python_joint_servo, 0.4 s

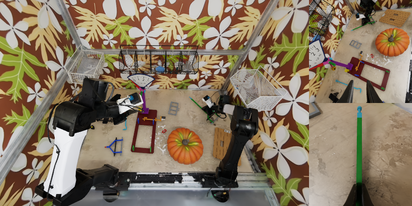R joints -14 126 80 -12 -34 -44, 509 -339 24, 55 44 -72, 63 -77 1, 8. L joints -21 71 115 -86 24 48, 203 155 439, 47 -62 -63, -88 -31 -36, 20. Camera -118 66 881, 63 0 -78, 0 -100 0
right.servo_j([-0.249, 2.207, 1.400, -0.214, -0.588, -0.770])
right.gripper.move(0.008)
left.servo_j([-0.365, 1.244, 2.001, -1.494, 0.419, 0.841])
left.gripper.move(0.020)

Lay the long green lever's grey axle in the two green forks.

right.servo_j([-0.248, 2.206, 1.408, -0.246, -0.584, -0.773])
right.gripper.move(0.000)
left.servo_j([-0.358, 1.239, 1.988, -1.492, 0.424, 0.849])
